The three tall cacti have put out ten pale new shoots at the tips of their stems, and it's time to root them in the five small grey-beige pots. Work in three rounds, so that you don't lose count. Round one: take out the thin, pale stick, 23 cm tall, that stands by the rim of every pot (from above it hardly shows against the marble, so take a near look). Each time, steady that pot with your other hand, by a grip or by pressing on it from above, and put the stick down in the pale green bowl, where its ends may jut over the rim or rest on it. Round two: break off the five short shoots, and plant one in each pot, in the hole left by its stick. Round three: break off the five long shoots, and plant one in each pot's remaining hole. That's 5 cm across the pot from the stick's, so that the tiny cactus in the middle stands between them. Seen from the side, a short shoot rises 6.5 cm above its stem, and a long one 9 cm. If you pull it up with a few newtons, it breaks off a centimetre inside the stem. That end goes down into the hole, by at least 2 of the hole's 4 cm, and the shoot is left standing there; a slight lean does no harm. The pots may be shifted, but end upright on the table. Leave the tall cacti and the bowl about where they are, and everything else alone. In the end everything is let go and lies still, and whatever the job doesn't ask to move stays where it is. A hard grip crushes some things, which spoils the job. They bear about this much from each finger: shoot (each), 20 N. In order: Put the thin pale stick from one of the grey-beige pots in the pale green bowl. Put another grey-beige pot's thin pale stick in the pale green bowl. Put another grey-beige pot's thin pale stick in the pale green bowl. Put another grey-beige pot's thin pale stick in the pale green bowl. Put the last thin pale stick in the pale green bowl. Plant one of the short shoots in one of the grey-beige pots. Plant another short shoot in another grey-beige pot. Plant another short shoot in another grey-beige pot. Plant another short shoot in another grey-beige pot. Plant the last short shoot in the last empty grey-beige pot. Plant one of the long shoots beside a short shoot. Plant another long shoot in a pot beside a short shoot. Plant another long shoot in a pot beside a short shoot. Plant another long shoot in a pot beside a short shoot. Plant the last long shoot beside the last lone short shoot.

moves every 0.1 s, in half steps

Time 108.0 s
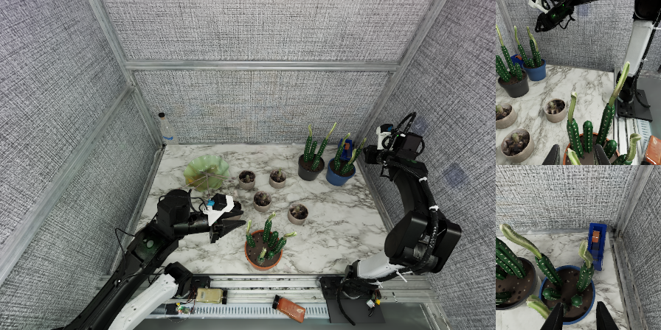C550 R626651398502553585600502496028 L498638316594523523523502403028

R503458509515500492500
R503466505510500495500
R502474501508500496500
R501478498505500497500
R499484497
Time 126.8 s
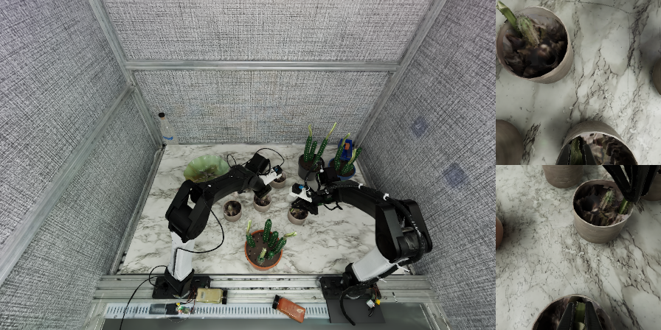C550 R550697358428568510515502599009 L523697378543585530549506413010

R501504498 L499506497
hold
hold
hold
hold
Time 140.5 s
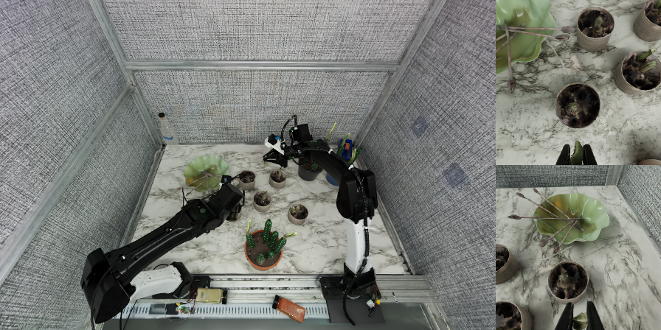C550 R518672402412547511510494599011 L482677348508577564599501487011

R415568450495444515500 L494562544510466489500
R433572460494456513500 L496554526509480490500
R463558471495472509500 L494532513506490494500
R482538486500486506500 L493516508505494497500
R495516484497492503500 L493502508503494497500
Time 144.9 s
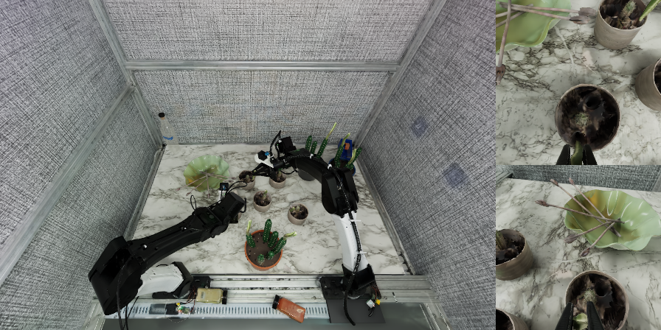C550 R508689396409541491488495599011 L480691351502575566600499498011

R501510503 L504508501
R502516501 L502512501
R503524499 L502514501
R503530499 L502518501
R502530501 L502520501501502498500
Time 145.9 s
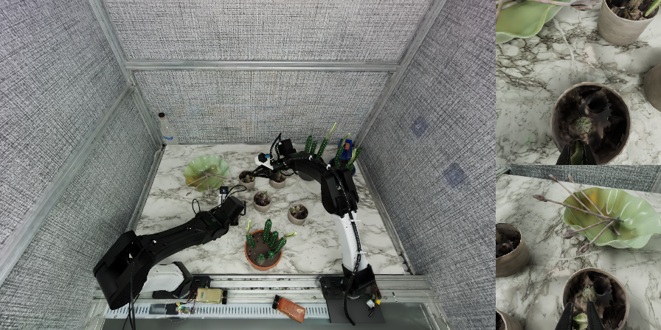C550 R508691396409541493488492599011 L480698352502574567600498500011

R496544494492500498500 L501512503
R496542494490500497500 L502506501
R497540495490500497500
R497538495490500497500
R499538496490500497500
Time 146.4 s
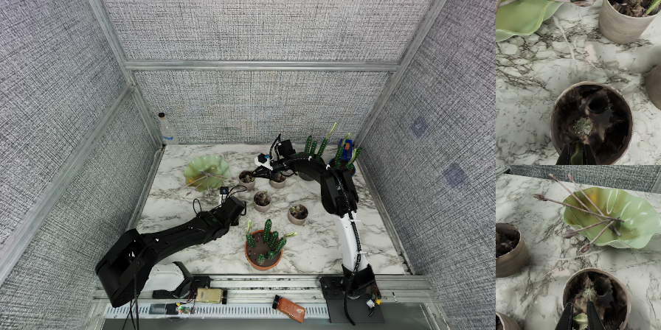C550 R507692396409540493488491599011 L480699352502574567600498500011

R499540496490500497500
R499536496492500498500
R499524496494500498500
R499510497
R501506498
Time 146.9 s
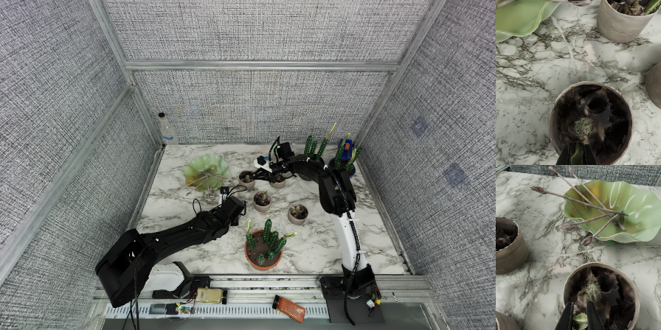C550 R507696396409541492488494599011 L480699352502575567600499498011

R501506498
R501506498
R501504498
R501504498
R501504498
R501504498
R501504498
R501504498
R501504498
R501504498
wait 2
R501494496499500497511 L499498497497500501510
R503488497499500497511 L497496497497500503510
R505460497502500501508 L494482492497500503507
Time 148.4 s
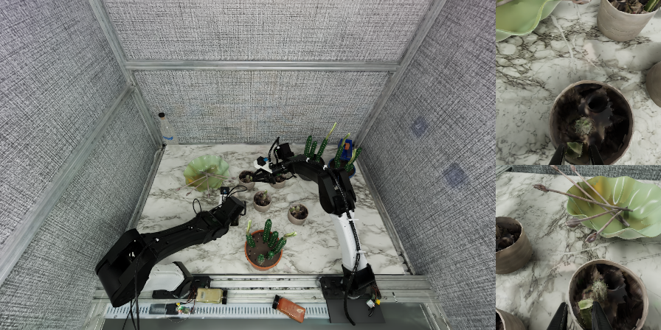C550 R507697394410542490488498599021 L480699352502575566600499498020

R505430504508500502500 L492466491497500503500
R509406511512504502500 L501438492497502501500
R513384519516508503500 L509412497501506496500
R533364534520524502500 L534412500507522492500
R552346548526540504500 L552428502511538491500
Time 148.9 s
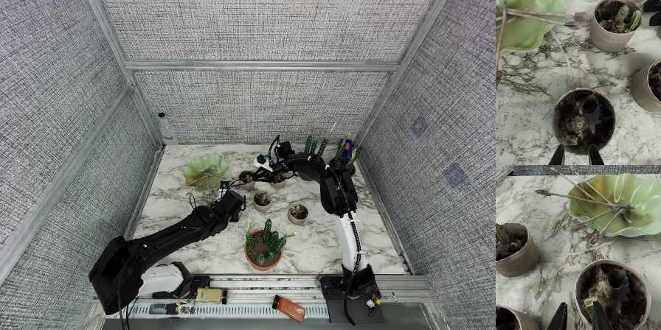C550 R509693393411544491492504600021 L482689352506574567600498494020

R579352542523560501500 L572454498515558492500
R604366542519574500500 L592460502520572490500
R615386535513580498500 L600458503523580487500
R615394533509580497500 L601460499526582485500
R618402525508576494507 L601454499528582486507
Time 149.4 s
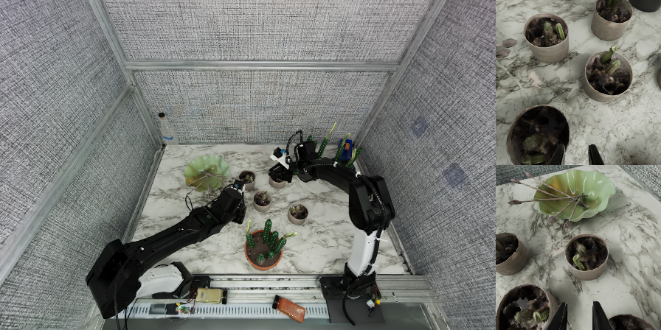C550 R528681392418552524533508594023 L495685352536569563589495455022

R625408517508574494507 L601450499528582484507
R635414510507568492500 L601450501530582485500
R644420504507566492500 L599448500530582485500
R654424504507562490500 L597446498531582483500
R661434495507558490500 L597440498529582482500
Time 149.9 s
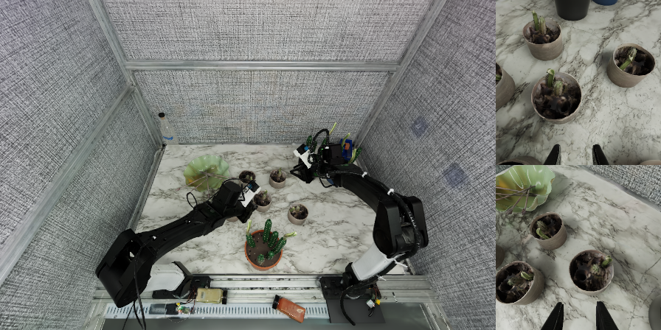C550 R551675390435559547565511576028 L508684352562562548564496423027

R667432497507558490500 L590444500527576481500
R668432495507560490500 L582450501524568485500
R661422497510564489500 L558466502518548489500
R655416495511568487500 L537478502513530492500
R645410492511572485500 L521478500511518493500
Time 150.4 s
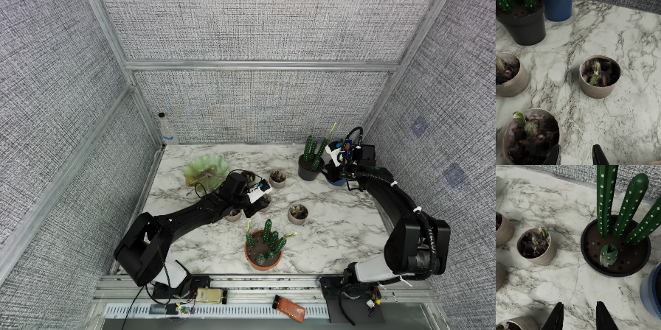C550 R584669387463566565591509541028 L519683353577557529535500406027

R642404491511576485500 L516476503509512492500
R632402494511578485500 L515474505509508492500
R627398497512580483500 L515474505507506492500
R614398497514574483500 L515474505507506492500
R607396495516568484500 L513474504506506494500
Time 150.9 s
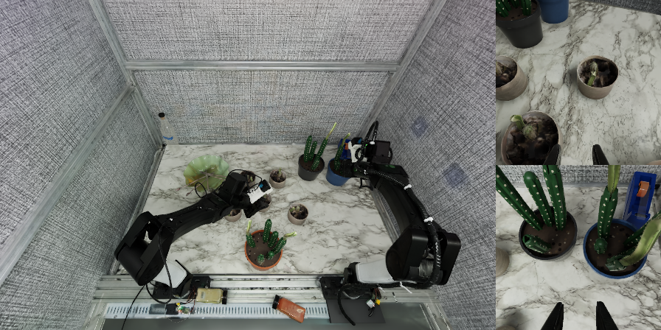C550 R603663385498572569600503500028 L520682353578556527532501405027

R580404501519548487500 L513476506506504494500
R556414508522530490500 L509482505504502495500
R535428509521518492500 L504492501
R527436509521512492500
R524436510521510492500
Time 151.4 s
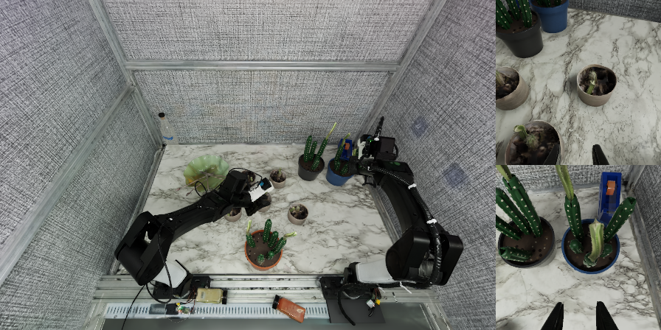C550 R609660385508573568599501487028 L521679353580553527531502405027

R524434512521508492500
R522434511521506492500
R522434511521506492500
R520440511521506492500
R512452508517504493500
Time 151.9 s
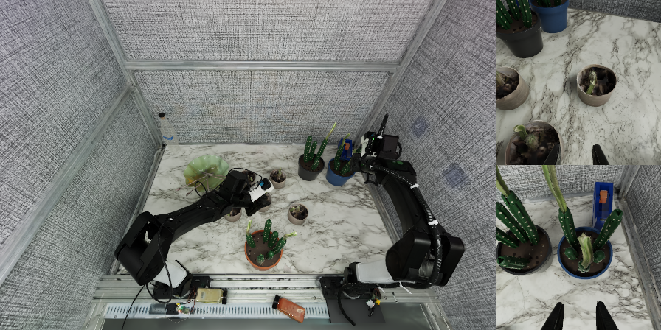C550 R611656386512569571599500484028 L521679353580553527531502405027

R507464504514502496500
R503476503509500497500
R501488503
hold
hold
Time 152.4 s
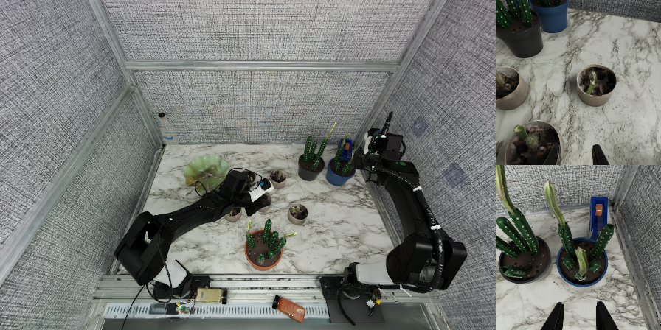C550 R612651386513565575599499483028 L521679353580553527531502405027

R498504499
R498504499
R498504499
R498504499
R498504499
R498504499
R498504499
R498504499
R501520490484502499500
R504534480470504496500
R509542484449506494500
R511552491433506493500
R510552509431504492500
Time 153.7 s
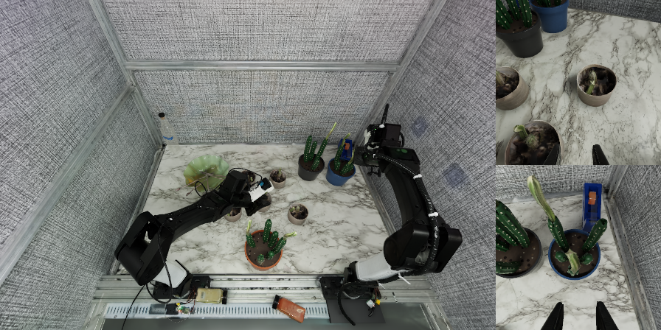C550 R614651389518576563598493481028 L521679353580553527531502405027

R505552516433504493500
R505548525447502494500
R503540530463502497500
R502538526475500498500
R502534528485500500500
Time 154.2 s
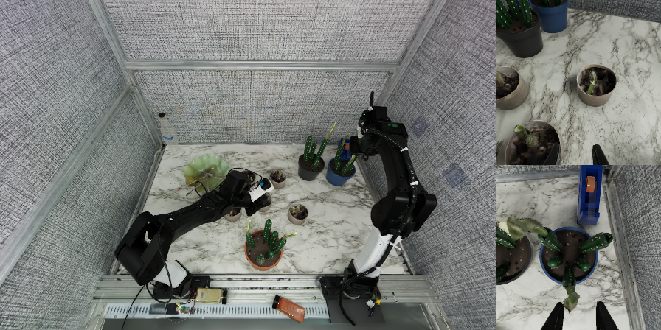C550 R616655399521585548597487482028 L521679353580553527531502405027

R500532519487500500500
R498530512489500501500
R497528503489500501500
R497526497489500501500
R497526497489500501500
R497526497490500499500
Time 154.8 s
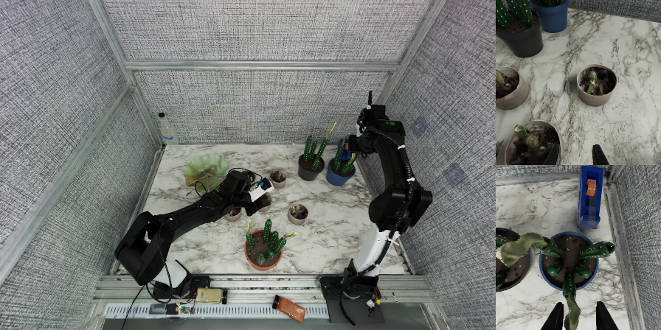C550 R616656402521586547597487482028 L521679353580553527531502405027

R497526497490500499500
R497522497490500499500
R495518496492498499500
R497508497
hold
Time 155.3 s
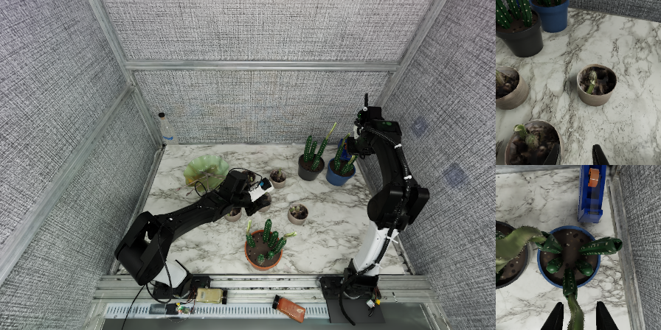C550 R616659401521588543597485483028 L521679353580553527531502405027

hold
R500496500
R500496500
R500496500
R500496500
R500496500
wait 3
R500496500502502501481
R500496500502502501481
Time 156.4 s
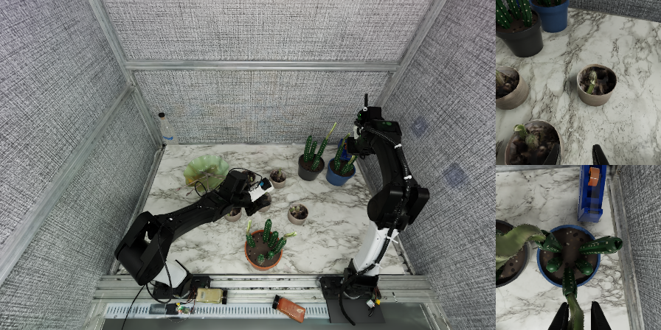C550 R616659401521588543597485483015 L521679353580553527531502405027

R500496500502500501490
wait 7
R499496496499502502500
R501494492497502501500
R499486489
R499478485495500503500
R499468485
R499468485493500502500
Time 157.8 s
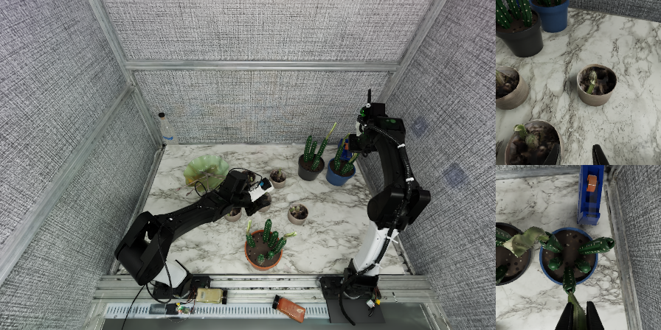C550 R616654401521587545597485483011 L521679353580553527531502405027

R499480485491500501500
R499500485487502502500
R499512477485502501500
R497514472487502502500
R497516472489500503500
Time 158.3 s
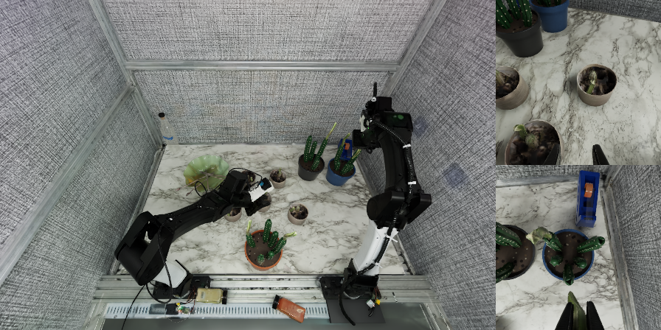C550 R615646399521586547597486482011 L521679353580553527531502405027

R495510471491500501500
R495502475494500500500
R497500482
R497504489
R497510491493500502500
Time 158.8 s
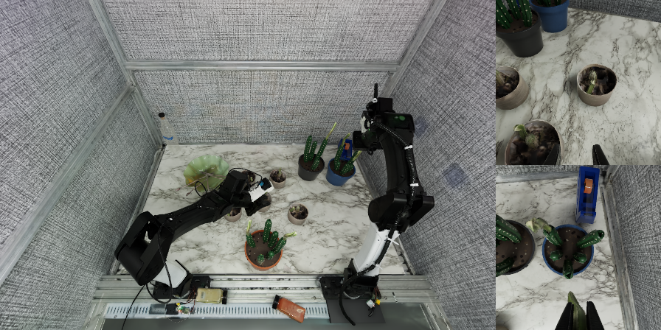C550 R615646396521586546597486483011 L521679353580553527531502405027

R499512491493500502500
R497512491493500502500
R498510493494500500500
R499508496
R499506497
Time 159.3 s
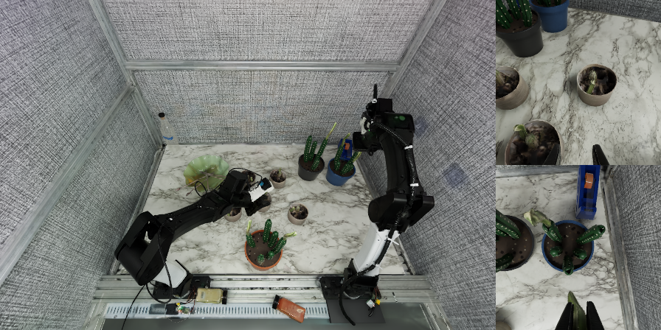C550 R615647395521587544597485483011 L521679353580553527531502405027

R499506502
R499504504
R501502504
R501502504
R501502504
R501502504
R501502504
R501504503
R501504503
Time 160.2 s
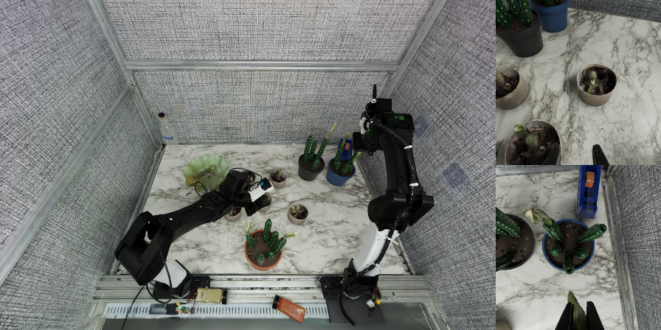C550 R614647395521588544598485483011 L521679353580553527531502405027

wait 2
R489498507508494501500
R477494512515486499500
R446506491515472499500
R420500468520462498500
R395500441521452499500
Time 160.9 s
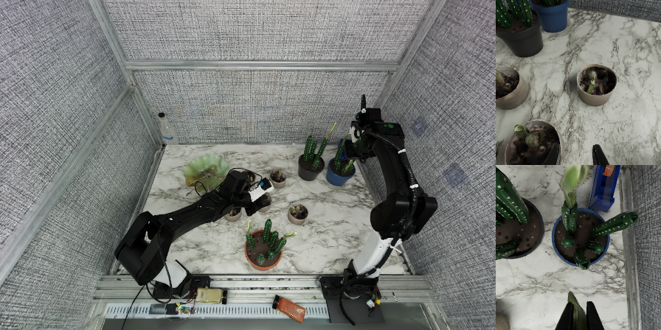C550 R607655391516589543599485495011 L521679353580553527531502405027

R384506431521448499500
R380518428519446500500
R380530428517448499500
R384536429515448500500
R385538427513450500500
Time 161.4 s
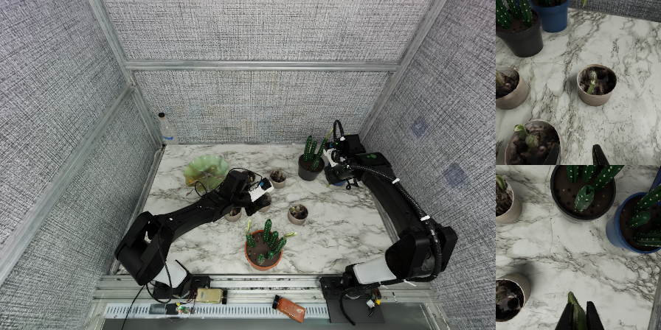C550 R583665373502587549595483527011 L521679353580553527531502405027

R384534429514450502500
R383536426513452504500
R400536438513458504500
R417536450513466506500
R452536474511480506500
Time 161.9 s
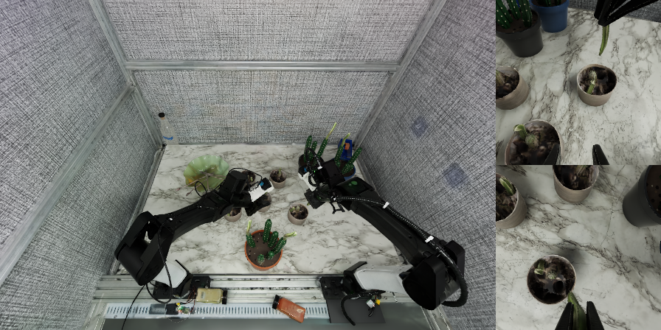C550 R562676358487587548582482554011 L521679353580553527531502405027

R475538488509488505500
R494526494505496504500
R501516492503496503500
R500502494
R499496496
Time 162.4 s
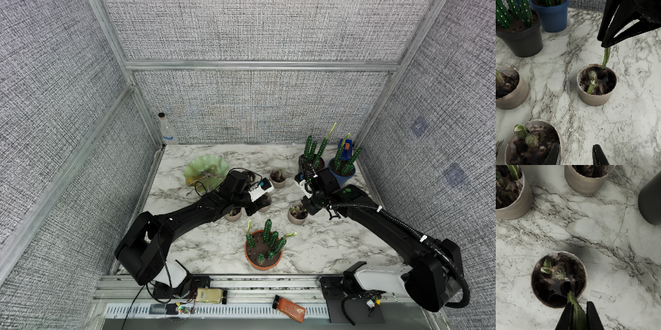C550 R561683356487587547581482556011 L521679353580553527531502405027

R499492497
R499492497505498504500
R499492497
R499492497
R499492497
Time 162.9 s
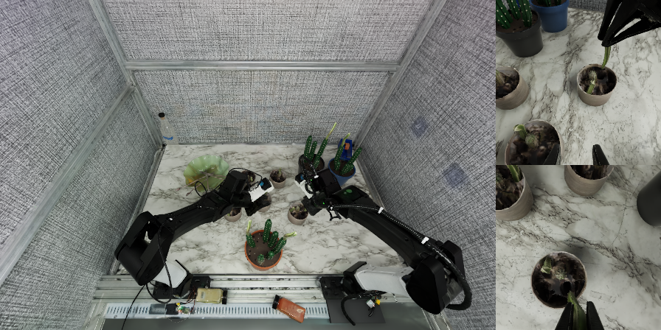C550 R561682356486587548581482556011 L521679353580553527531502405027

R499496497
hold
hold
hold
hold
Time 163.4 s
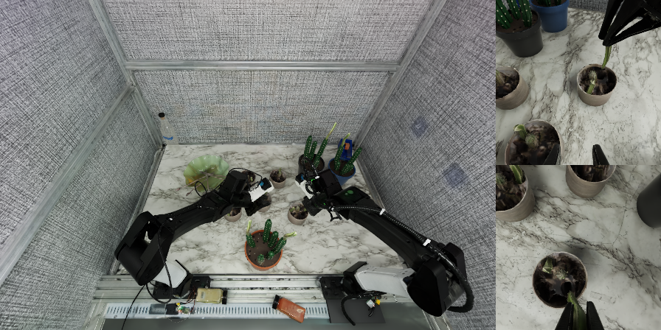C550 R561682355485586549581482556011 L521679353580553527531502405027

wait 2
R500502500
R498506499
R498512499
R499518497
R499520496
R499518496
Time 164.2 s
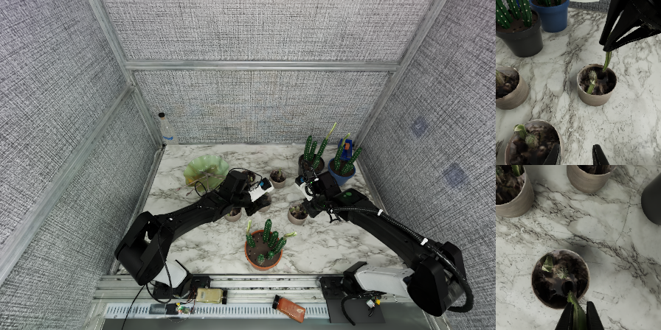C550 R561684355485586548581482556011 L521679353580553527531502405027

R498508499
hold
R495494503
R497494501
R498496499
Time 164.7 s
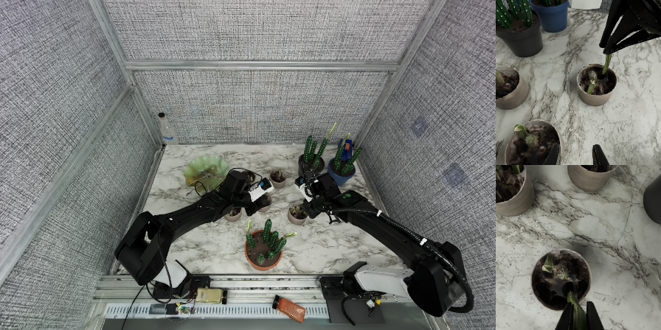C550 R561686354485586548581482557011 L521679353580553527531502405027

hold
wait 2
R499500502
R499502502
R499506504
R501510504
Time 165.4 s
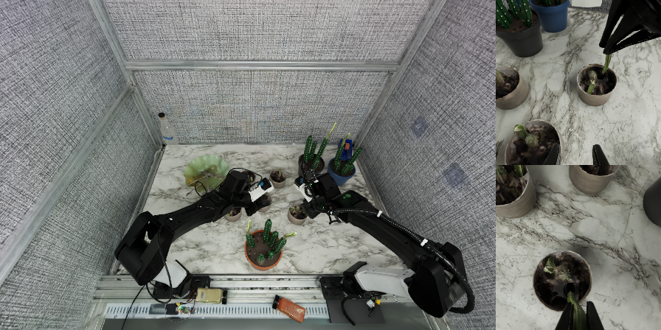C550 R560685354484586549580482557011 L521679353580553527531502405027

R501516503502500501500
R502522501
R502522501
R499518504
R498516508
